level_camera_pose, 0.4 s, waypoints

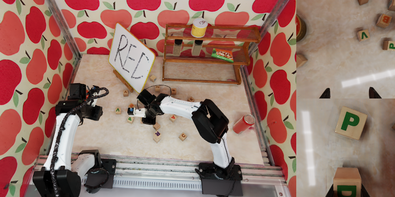R -28 918 400, -33 94 4, 7 -2 100, 29. L -262 781 383, 10 92 38, 96 1 -28, 47. Camera 955, -1 86 51, 100 1 0
R493729350467594504507498600029 L434695346510592538596501472047

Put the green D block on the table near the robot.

R493730349467594502504500600017 L435695347512591540595500470048
